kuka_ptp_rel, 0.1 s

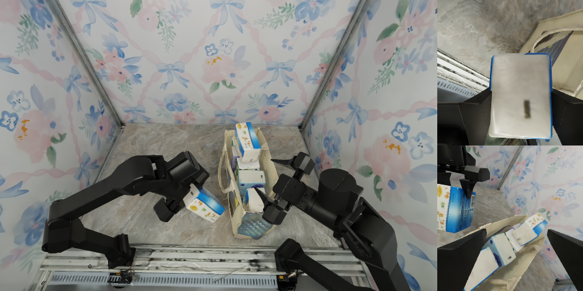R joints 40 40 79 -60 -1 -35, 146 -181 409, 71 61 -35, 69 -48 54, 86. L joints -65 82 96 -79 -2 -107, 137 32 285, 22 -37 -90, 63 -66 42, 51. Camera -126 -51 867, 63 1 -77, 3 -100 1

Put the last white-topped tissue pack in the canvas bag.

R: PTP_REL {A1 0.42, A2 -0.51, A3 -0.45, A4 0.35, A5 0.79, A6 -0.32}
R: GRIP(85.6)
L: PTP_REL {A1 0.20, A2 0.09, A3 0.35, A4 -0.09, A5 0.34, A6 0.22}
L: GRIP(9.5)
